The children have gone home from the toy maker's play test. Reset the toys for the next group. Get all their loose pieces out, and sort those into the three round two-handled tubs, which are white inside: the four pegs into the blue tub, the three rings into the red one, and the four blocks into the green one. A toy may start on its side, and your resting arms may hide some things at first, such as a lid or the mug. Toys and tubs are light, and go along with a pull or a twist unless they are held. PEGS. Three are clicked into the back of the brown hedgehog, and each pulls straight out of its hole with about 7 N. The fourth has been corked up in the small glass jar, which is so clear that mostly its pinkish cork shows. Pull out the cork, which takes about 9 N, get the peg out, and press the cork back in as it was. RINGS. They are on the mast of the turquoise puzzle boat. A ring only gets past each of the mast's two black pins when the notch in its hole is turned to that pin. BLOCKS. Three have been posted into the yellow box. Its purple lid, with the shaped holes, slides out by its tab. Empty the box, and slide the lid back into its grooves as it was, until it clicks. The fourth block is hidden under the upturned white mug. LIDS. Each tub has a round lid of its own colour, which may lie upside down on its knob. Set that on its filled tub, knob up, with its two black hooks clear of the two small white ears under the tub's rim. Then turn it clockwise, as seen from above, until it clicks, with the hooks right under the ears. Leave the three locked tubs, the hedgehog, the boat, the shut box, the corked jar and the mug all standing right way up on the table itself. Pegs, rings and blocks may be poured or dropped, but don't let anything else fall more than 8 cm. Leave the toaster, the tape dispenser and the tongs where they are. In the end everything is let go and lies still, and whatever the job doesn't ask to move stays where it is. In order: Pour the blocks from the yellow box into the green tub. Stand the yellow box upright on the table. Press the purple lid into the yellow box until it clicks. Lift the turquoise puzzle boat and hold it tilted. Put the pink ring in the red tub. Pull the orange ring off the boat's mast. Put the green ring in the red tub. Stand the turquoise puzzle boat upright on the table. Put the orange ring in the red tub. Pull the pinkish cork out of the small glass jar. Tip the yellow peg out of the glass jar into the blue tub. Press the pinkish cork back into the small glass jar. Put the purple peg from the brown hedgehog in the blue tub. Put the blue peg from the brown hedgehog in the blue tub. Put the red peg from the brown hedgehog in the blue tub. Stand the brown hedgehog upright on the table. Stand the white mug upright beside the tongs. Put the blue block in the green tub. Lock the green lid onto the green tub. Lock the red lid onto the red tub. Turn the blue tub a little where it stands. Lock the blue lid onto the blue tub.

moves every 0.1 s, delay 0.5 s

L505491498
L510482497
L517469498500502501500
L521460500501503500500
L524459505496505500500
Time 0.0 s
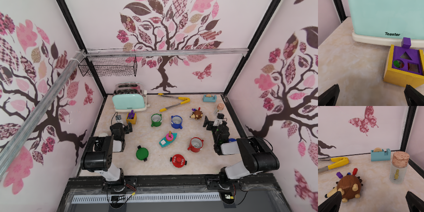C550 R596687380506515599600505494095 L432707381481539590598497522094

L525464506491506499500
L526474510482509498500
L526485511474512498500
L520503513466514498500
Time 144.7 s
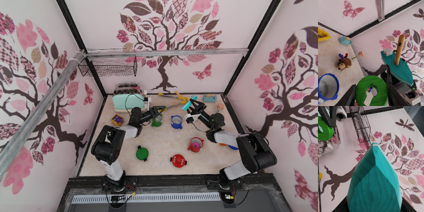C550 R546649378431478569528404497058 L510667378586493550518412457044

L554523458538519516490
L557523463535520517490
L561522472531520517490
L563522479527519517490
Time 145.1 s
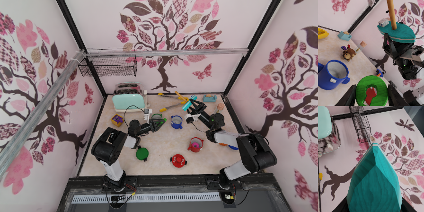C550 R546649378430478568528404497058 L515677361592492537523433429044

L560523483522517517490
L555526486517515517490
L547525490514512516490
L542523492511510515490
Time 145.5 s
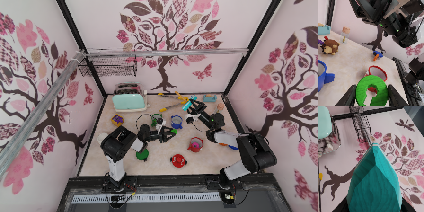C550 R546649378430478568528404497058 L533686347599500514513464408044

L537520494509508514490
L535517494508507513490
L532516495507506511490
L529515495505505510490
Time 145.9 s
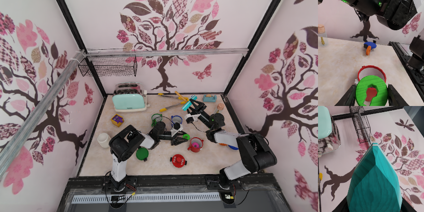C550 R546649378430478568528404497058 L552692342599513496498485401044

L520517496503504508490
L512518497501502505490
L506512498500501503490
L505505499
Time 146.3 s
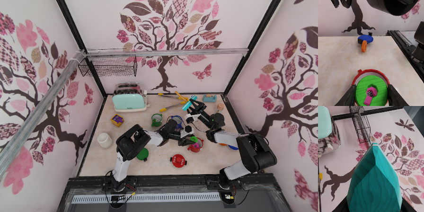C550 R546649378430478568528404497058 L563697340596525489491494401044

L505498499
L506495500
L506495499
L505495500
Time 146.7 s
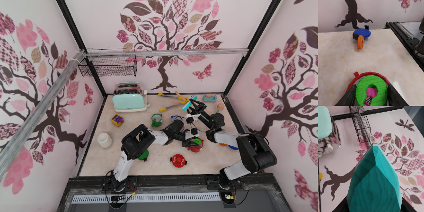C550 R546649378430478568528404497058 L567703339594532486488494401044

L504497499
L502499499
hold
hold
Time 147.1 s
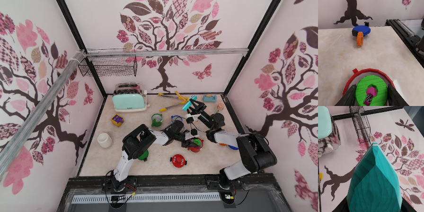C550 R546649378430478568528404497058 L567703339594532486488494401044

hold
L500500500500500500518
L500500500500500500518
L500500500500500500516
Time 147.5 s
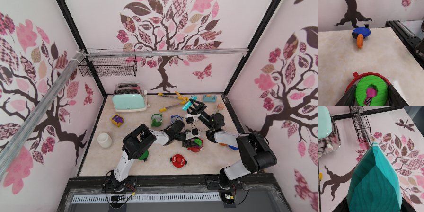C550 R546649378430478568528404497058 L568703339594532486487495401044

hold
hold
hold
L499494500499500500500
L497488499498499500500
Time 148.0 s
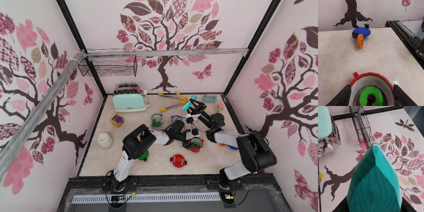C550 R546649378430478568528404497058 L568703339594532486487495401060

L488485498489496499500
L479482498481493497500
L471478498476491495500
L467472502474490493500
L466470508472489492493
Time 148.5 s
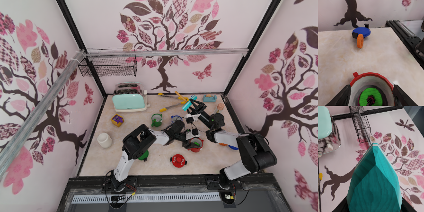C550 R546649378430478568528404497058 L568703339594533486488494401060

L466469509471488492493
L463466509467488492492
L460464509464488491500
L454460512458487491495
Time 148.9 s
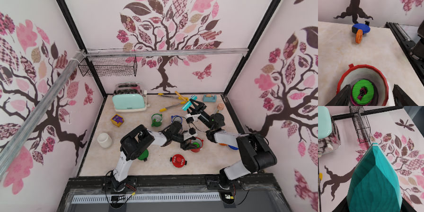C550 R546649378430478568528404497058 L561703338594531488496474403060

L449460514452486491500
L442459517445487491495
L438458518440488491500
L437460518439490491500
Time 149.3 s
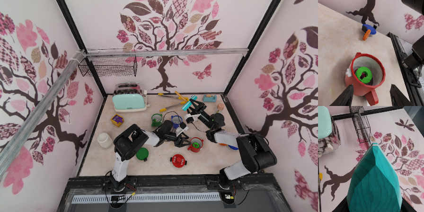C550 R546649378430478568528404497058 L550698342597525494509445417051

L438462516438492492500
L446469513445496492500
L453475511450498493500
L467479508464500494500
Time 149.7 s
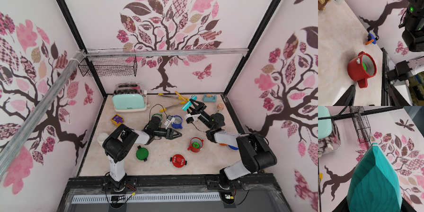C550 R546649378430478568528404497058 L533689351599517504516411458045

L477481506475500495500
R494504485499491498490 L487485500485501497500
R489507470499482497490 L493489497492502498500
R483516449498470495490 L496491496496502498500
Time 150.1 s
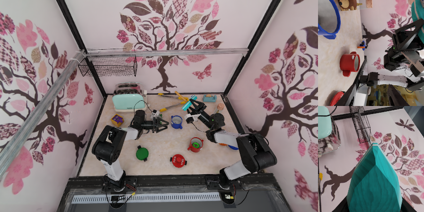C550 R546649378430478568528404497058 L515680361599511510510401512045

R479522431497462494490 L496491496
R474525426498458493490 L496491496
R471525427498458493490 L496491497
R468527440497462493490 L496492497
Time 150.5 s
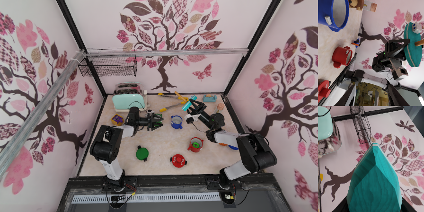C550 R545650377427479565526404499058 L510677364599509509506405532045

R466535452494466492490 L497493497
R463539466492472492490 L499494498
R463536479493477491490 L500497498
R471525491495484493490
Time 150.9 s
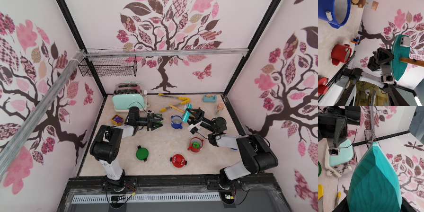C550 R540657360408486536519402511058 L509677363599509508506407535045

R477519497495490494490 L500502499
R487516498495494496490 L500502499
R493513496496497497490 L500502499
R496510495497498497490 L500502499
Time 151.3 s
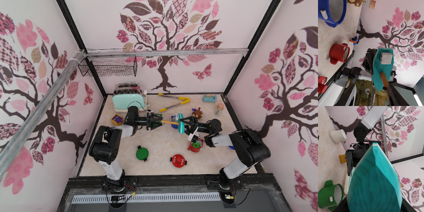C550 R530668350400496507506403523058 L509674363599508507505406533045

R497507495498498498490
R497505494498498498490
R497504494
R497503495
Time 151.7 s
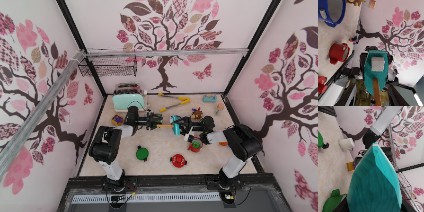C550 R526671351400499500501403525058 L509674363599508507505406533045

R499501496
R500500497
R501499498
R501499498
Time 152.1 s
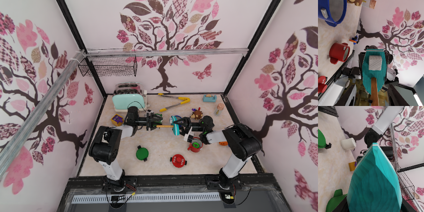C550 R525672351400500499500404527058 L509675362599508507505406533045

R501498498
hold
hold
hold
